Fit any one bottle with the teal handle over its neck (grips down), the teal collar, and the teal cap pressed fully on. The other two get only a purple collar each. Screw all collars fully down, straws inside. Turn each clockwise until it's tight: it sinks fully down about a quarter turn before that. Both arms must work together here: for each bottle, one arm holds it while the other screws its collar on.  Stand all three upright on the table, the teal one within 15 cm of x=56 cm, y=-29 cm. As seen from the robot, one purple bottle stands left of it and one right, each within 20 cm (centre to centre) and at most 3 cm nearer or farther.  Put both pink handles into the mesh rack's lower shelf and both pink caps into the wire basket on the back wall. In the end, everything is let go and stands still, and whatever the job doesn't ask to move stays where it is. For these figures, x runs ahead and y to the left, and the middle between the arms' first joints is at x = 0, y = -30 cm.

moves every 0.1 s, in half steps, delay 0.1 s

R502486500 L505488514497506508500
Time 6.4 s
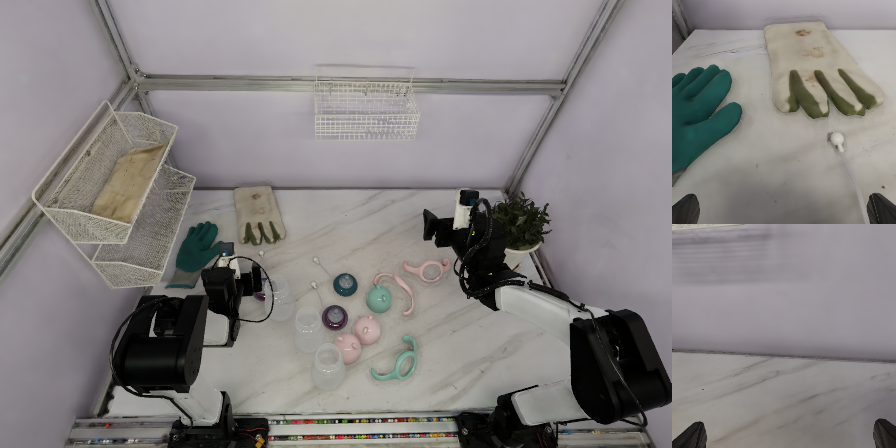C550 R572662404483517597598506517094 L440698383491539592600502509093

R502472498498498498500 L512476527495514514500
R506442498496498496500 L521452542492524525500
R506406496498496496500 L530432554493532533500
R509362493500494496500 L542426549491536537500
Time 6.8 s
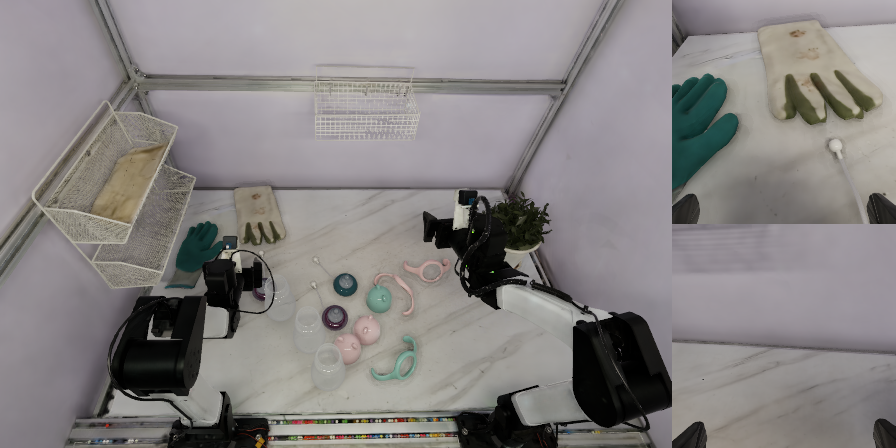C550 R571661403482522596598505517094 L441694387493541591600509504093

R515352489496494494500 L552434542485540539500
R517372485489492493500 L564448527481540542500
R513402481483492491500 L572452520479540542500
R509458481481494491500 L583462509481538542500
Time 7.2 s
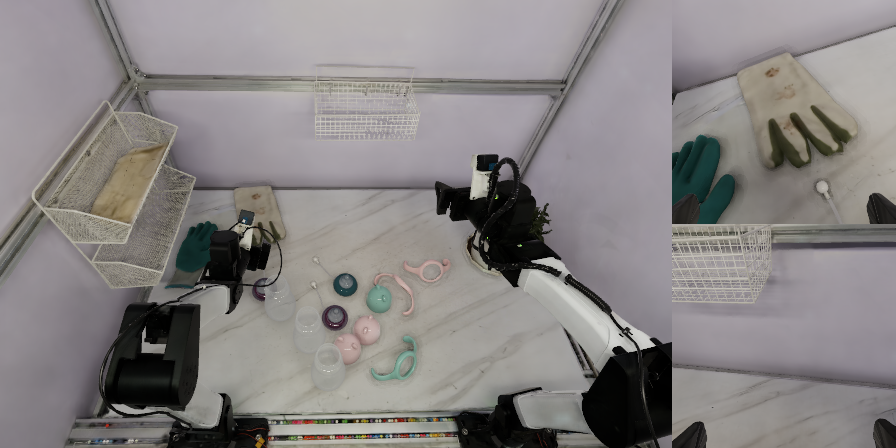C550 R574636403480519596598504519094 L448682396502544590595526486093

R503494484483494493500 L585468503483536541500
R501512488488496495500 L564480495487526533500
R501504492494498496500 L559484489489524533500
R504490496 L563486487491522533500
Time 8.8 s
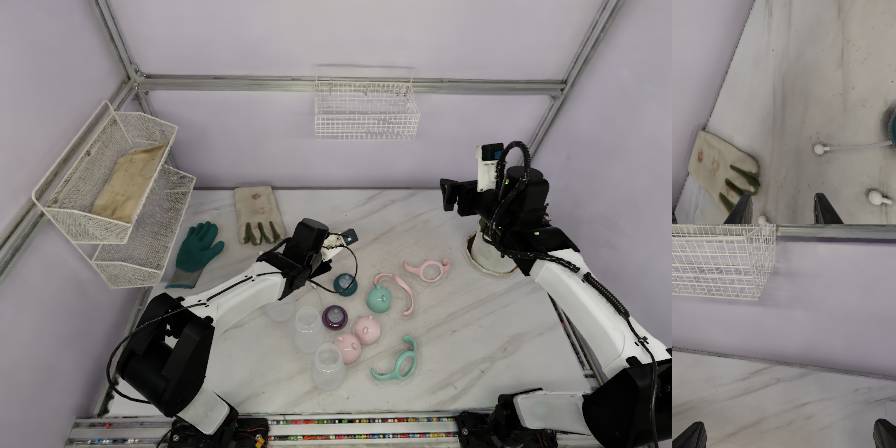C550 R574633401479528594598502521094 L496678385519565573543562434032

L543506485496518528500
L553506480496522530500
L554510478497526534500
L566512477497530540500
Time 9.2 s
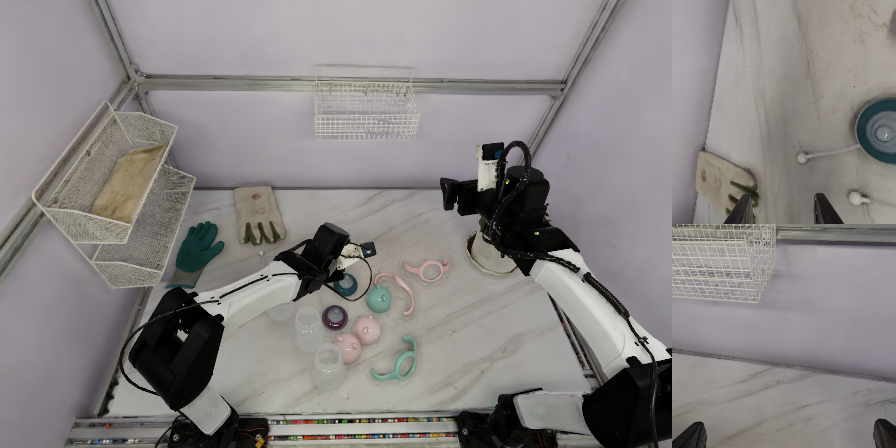C550 R574633401479527594598502521094 L505679381518569570525565428032

L576516472497534542500
L576518472498534544500
L572520474498532544500
L570522474498532546500
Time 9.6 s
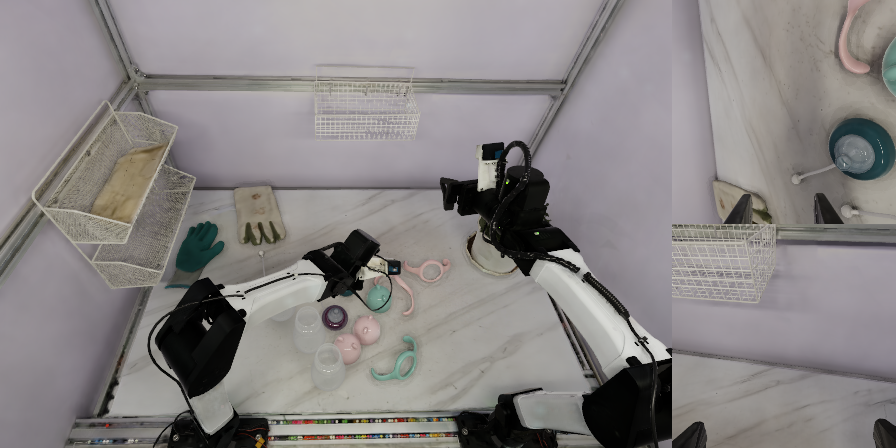C550 R574633401479527594598502521094 L519682377518574565499566425032

L568524474498532546500
L541518483499522536500
L541520481499522536500
L546524478501524538500
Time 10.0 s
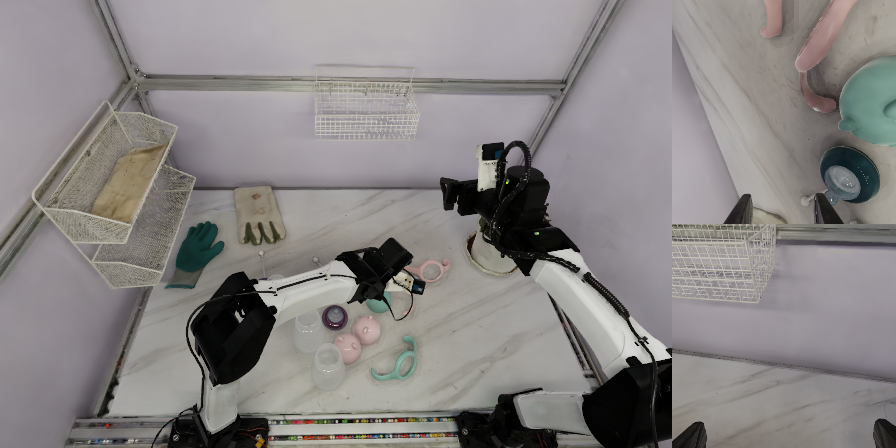C550 R574633401479527594598502521094 L531685372515577562475563427032

L539518487500520530500
L544526478501522532500
L544528474501524536500
L552528476501524536500
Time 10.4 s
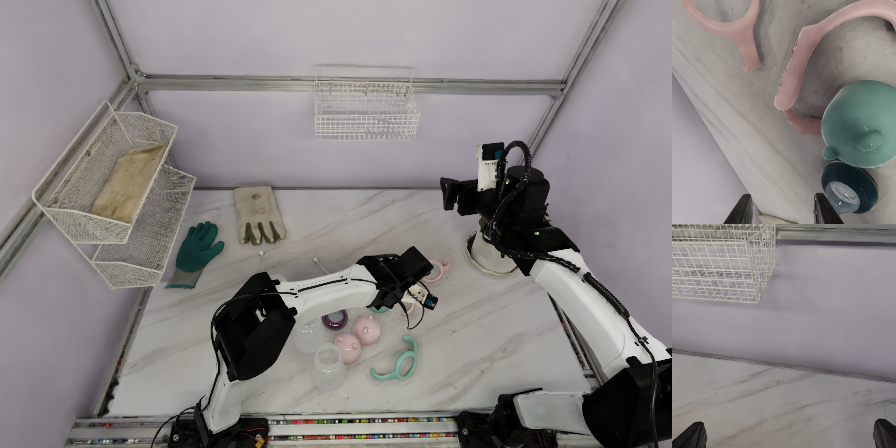C550 R574633401479527594598502521094 L539687369512579561459559431032

L548532474501524536500
L526526480500518528500
L515522485500514526500
L513518489502512524500
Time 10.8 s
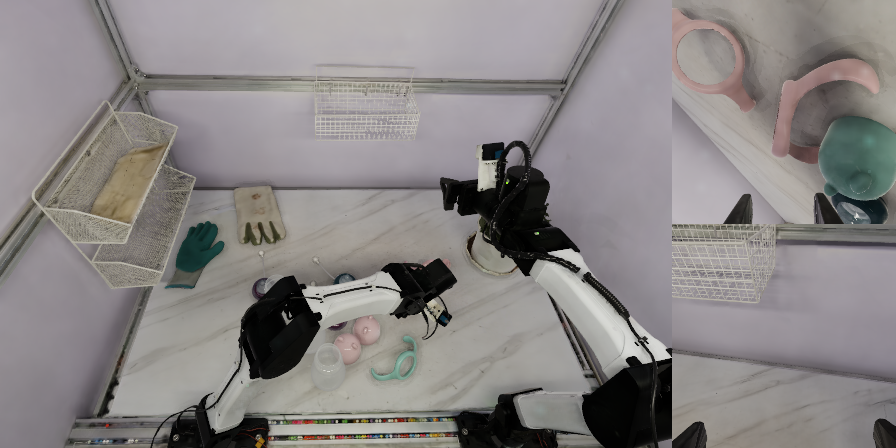C550 R574633401479527594598502521094 L548691365509580560443553437032

L517516491502510522500
L513520489502510520500
L507518487501508516500
L503516492501506516500
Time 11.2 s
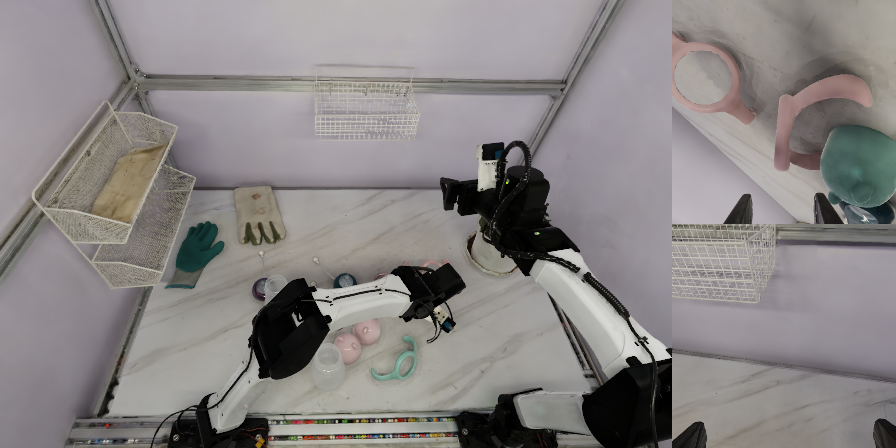C550 R574633401479527594598502521094 L551693364507580560437550441032

L506514494501506514500
L507516493501506514500
L509516489501506516500
L507516491501506514500
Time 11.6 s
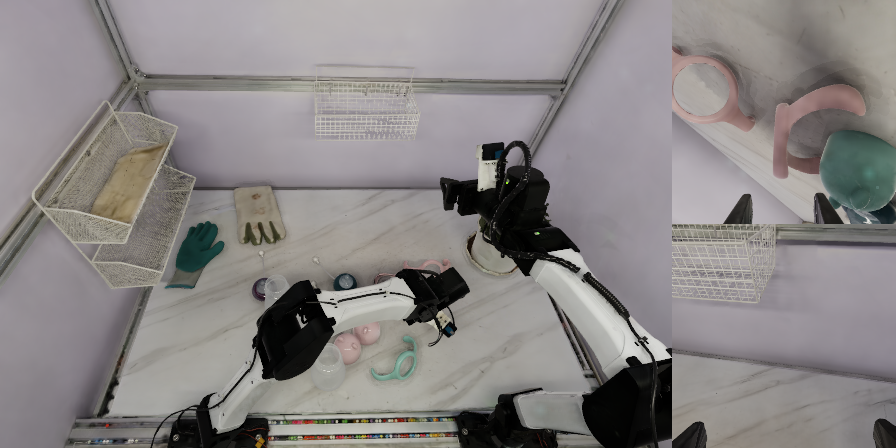C550 R574633401479527594598502521094 L553694363506580560433548443032

L504512494501504512500
L498510498501502510500
L496510500501500510500
L496510500501500508500
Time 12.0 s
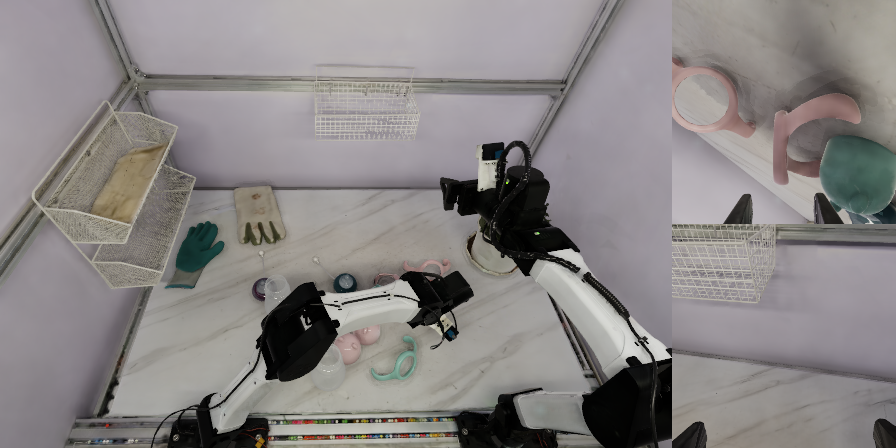C550 R574633401479527594598502521094 L554694362505580560431546444032

L496510500501500508500
L496510498501500508500
L496508498500500506500
L498506498
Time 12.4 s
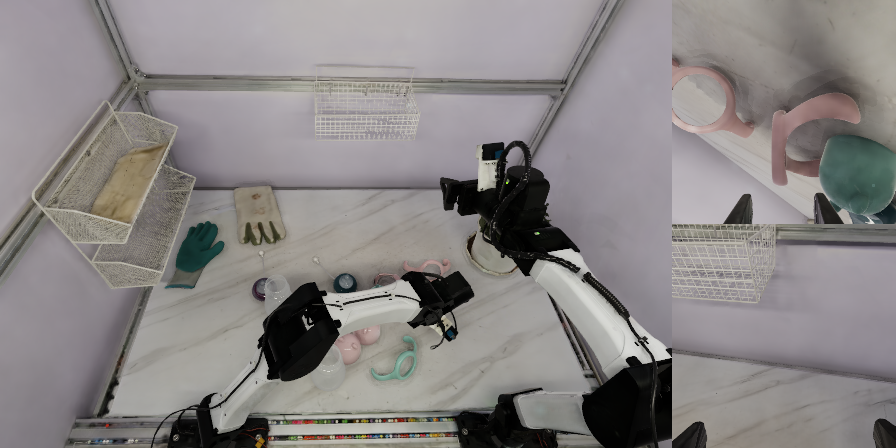C550 R574633401479527594598502521094 L554695362503580560430545444032

hold
hold
hold
hold
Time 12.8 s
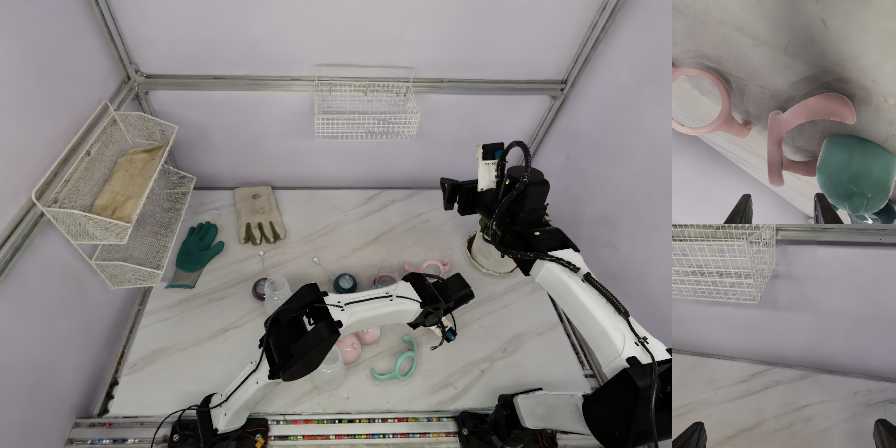C550 R574633401479527594598502521094 L554695362502580560430544444032

L505510516
L508520529
L508520529
L506522530500498496500
L503516532500498494500
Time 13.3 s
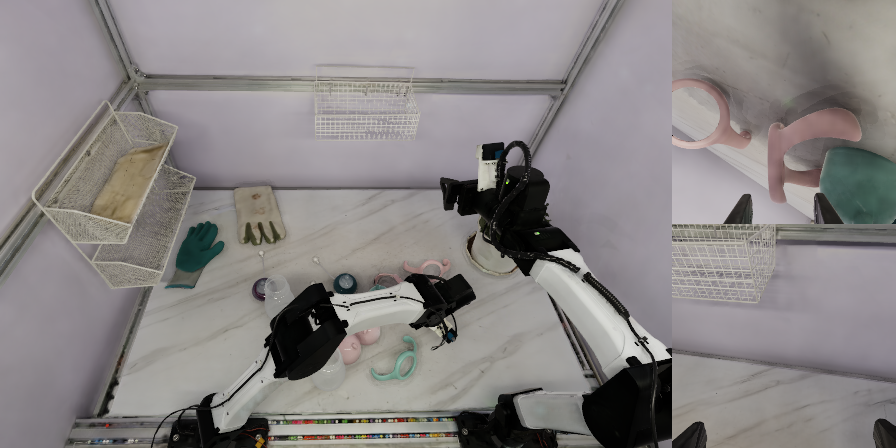C550 R574633401479527594598502521094 L555699363501580560428542445032

L505512534499498492500
L507512532499498492500
L508512527499498492500
L508510521499500492500
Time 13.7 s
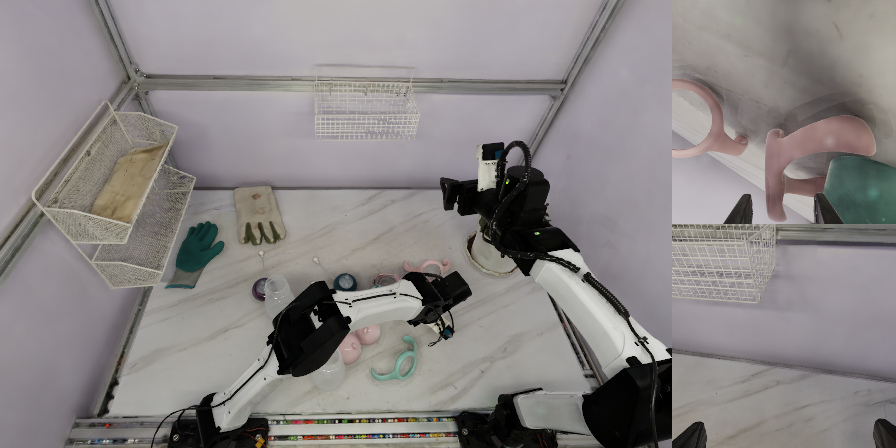C550 R574633401479527594598502521094 L555701366501580560428542445032

L506510520499500492500
L506510522499500492500
L502514522498498494500
L499516518
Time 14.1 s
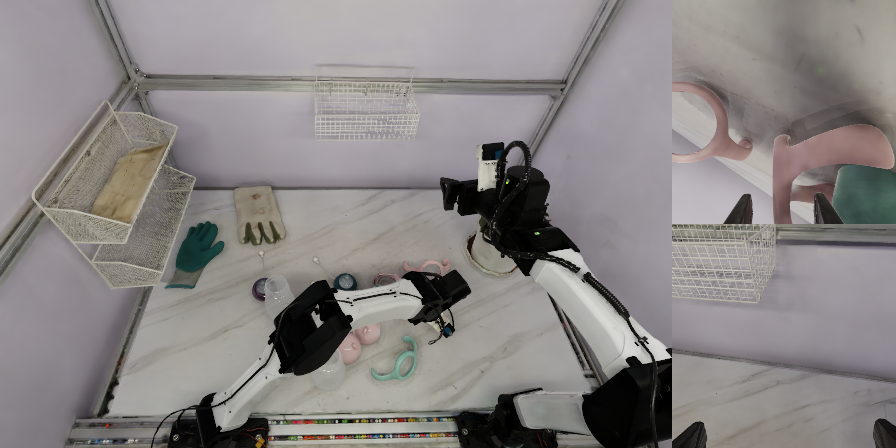C550 R574633401479527594598502521094 L556702368502579561429544445032

L501512514
L503502512500500494467
L505496512499500492467
L503496510500500494488
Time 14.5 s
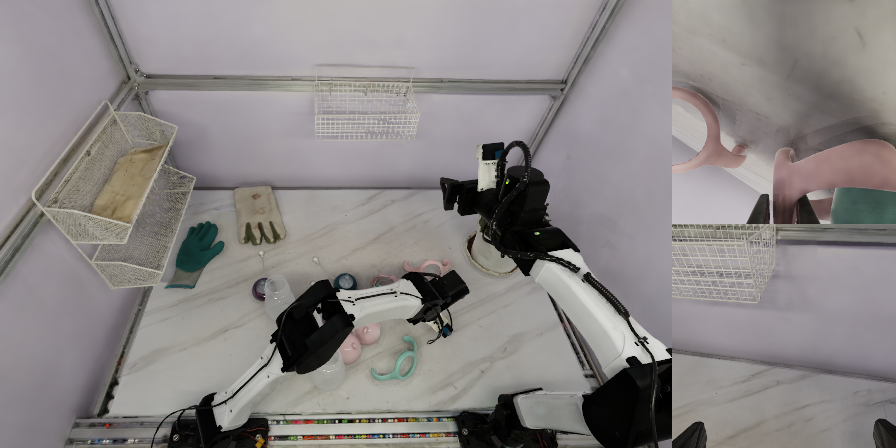C550 R574633401479527594598502521094 L555704369501579561428543445011

L501498508498498494491
L499498508498498494491
L501498508500498496491
L500498504
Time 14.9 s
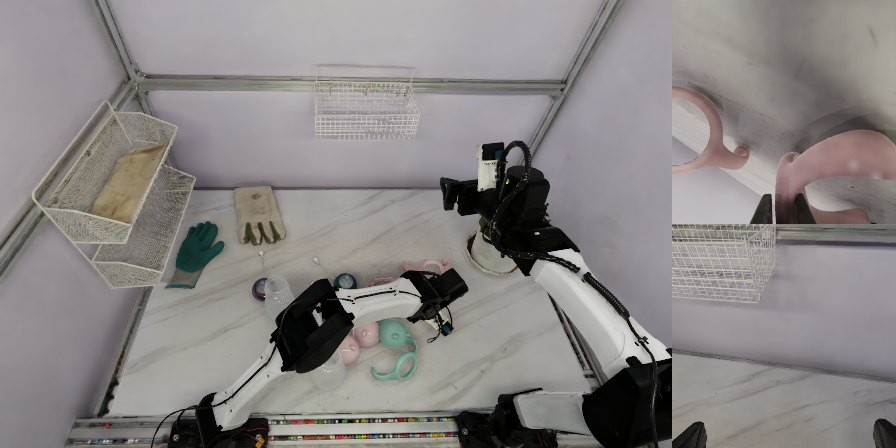C550 R574633401479527594598502521094 L556704369502580560429544445010

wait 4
L500482498
L500464498
L500434498
L500406500
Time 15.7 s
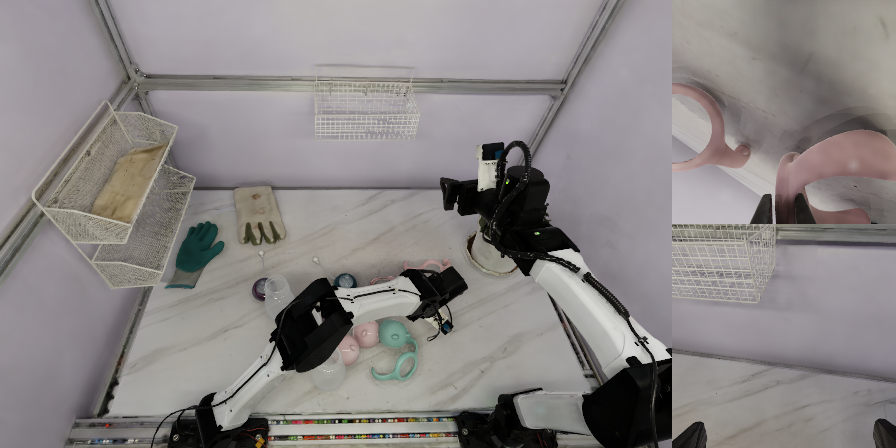C550 R574633401479527594598502521094 L556703370503580560430544444010

L490390503502496500491
L476384504502494500491
L447402512506484504491
L422416522510476503491
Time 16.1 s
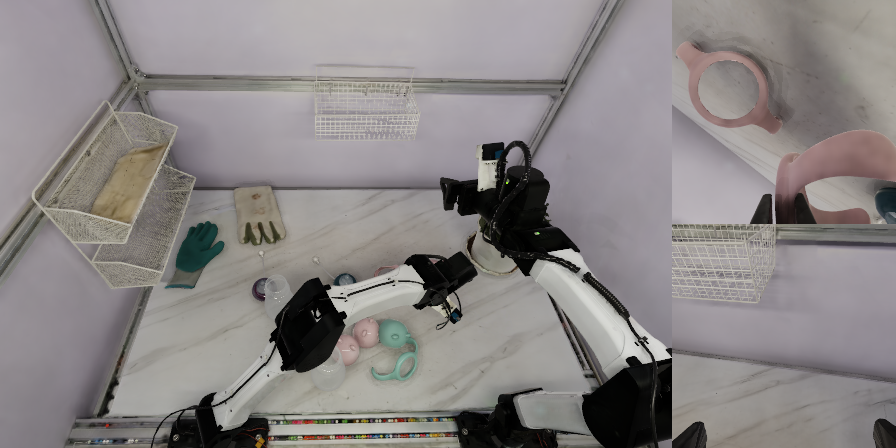C550 R574633401479527594598502521094 L557691371504579561431546444010

L416426529514472503491
L409432535518468503491
L406440534520466502491
L406446532518466503491
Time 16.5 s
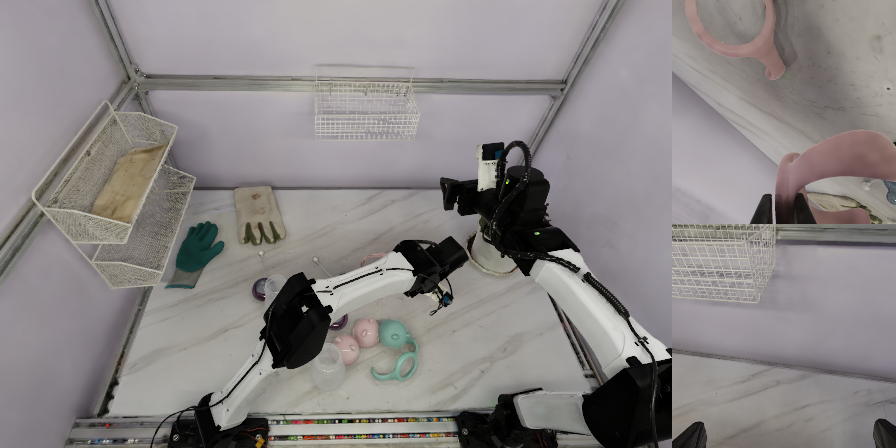C550 R574633401479527594598502521094 L547682376496576565439549438010

L404444534520466502491
L404440534522464500491
L404440532524466500491
L404438532524466500491
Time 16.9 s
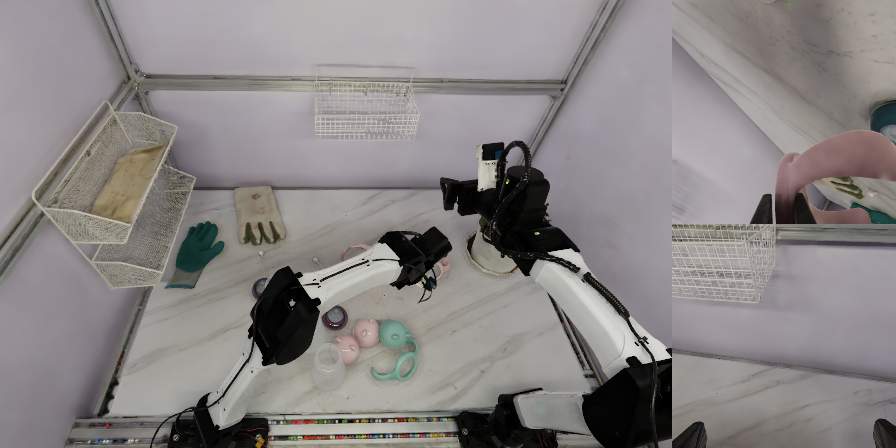C550 R574633401479527594598502521094 L535678382484571568449553433010

L404438532524466500491
L408438533526466500491
L404440532526464500491
L402440530526464500491
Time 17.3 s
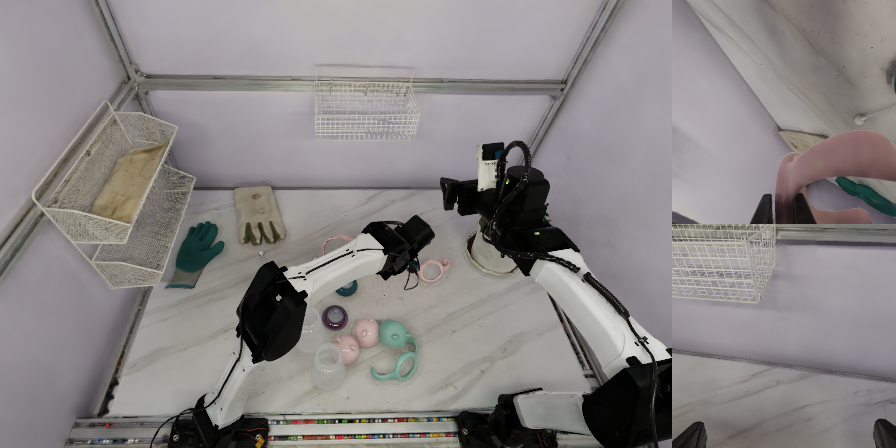C550 R574633401479527594598502521094 L522674388473565571460559430010

L404442528526466500491
L402440526526466500491
L402438526526466500491
L406438528526466498491
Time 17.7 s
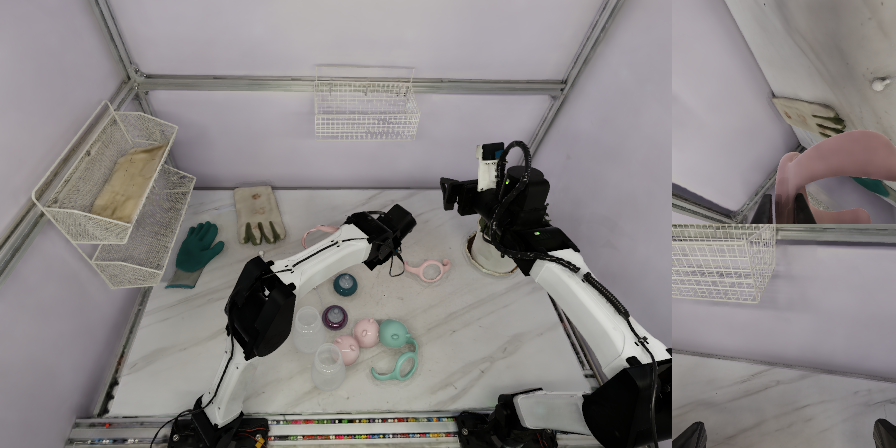C550 R574633401479527594598502521094 L509669393462559571472566430010

L404440526526466498491
L404442524526466500491
L403440520528466500491
L403440518528466500491
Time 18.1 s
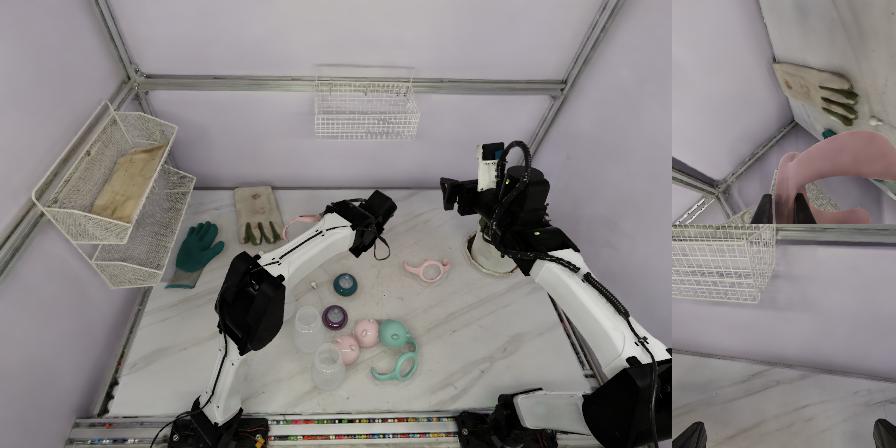C550 R574633401479527594598502521094 L496665399451554569484572432010

L403440518528466500491
L405440518528466500491
L405438518530466502491
L405436518530466500491
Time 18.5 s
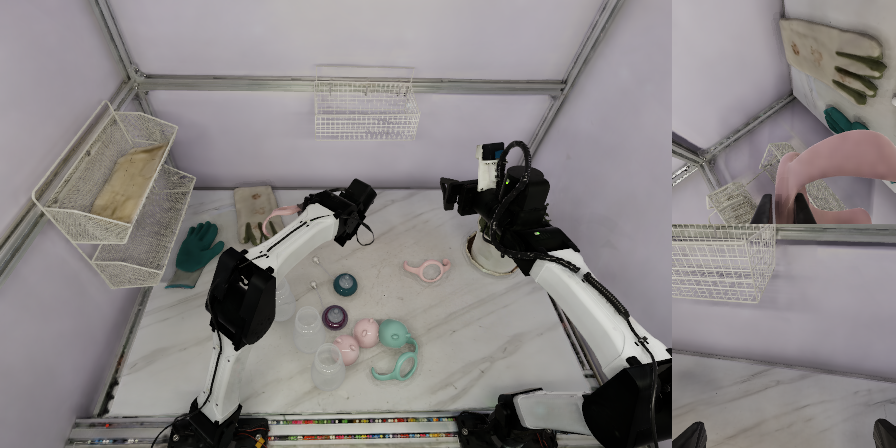C550 R574633401479527594598502521094 L482662403440548564495578437010

L407432517532468499491
L407430519534468499491
L409428521534468499491
L411426519534468499491
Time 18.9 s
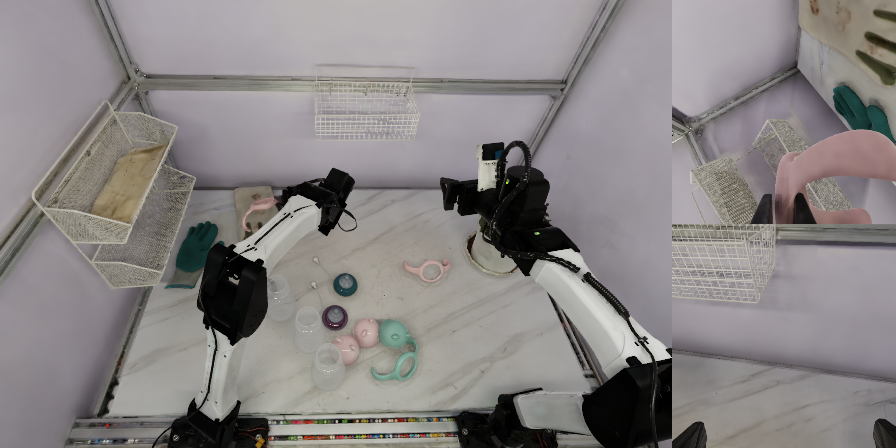C550 R574633401479527594598502521094 L467658407431543558505583444010

L411428521536468501491
L411442521532468503491
L411452521530468504491
L414454525530468504491
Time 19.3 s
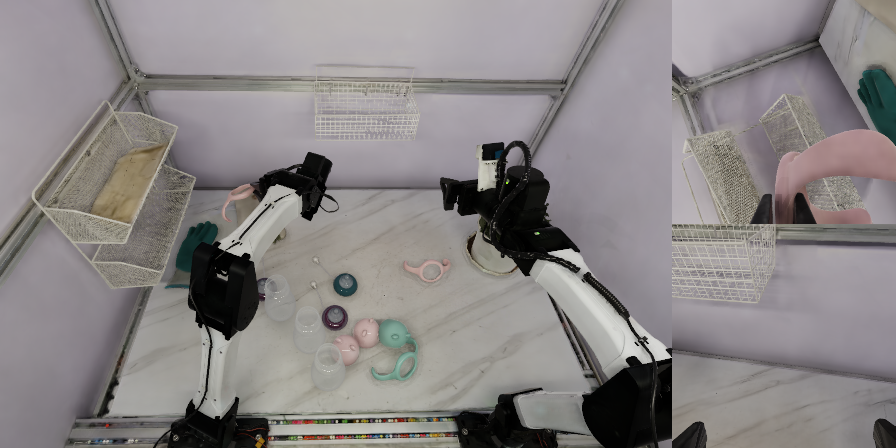C550 R574633401479527594598502521094 L453651411423537552514589458010

L420462525528470504491
L430470522524474504491
L441474517521478506491
L463478511514484505491
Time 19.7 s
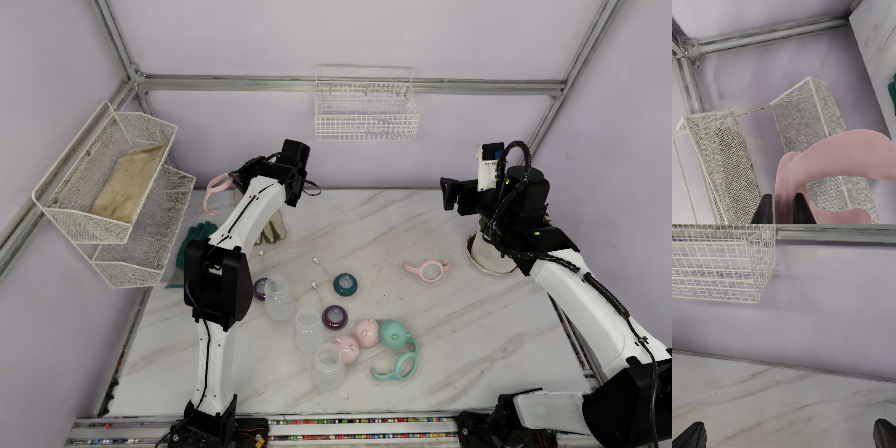C550 R574633401479527594598502521094 L441647415417532545520593470010

L471478508514486505491
L475480508512488505491
L470482504510486505491
L470484506510486505491
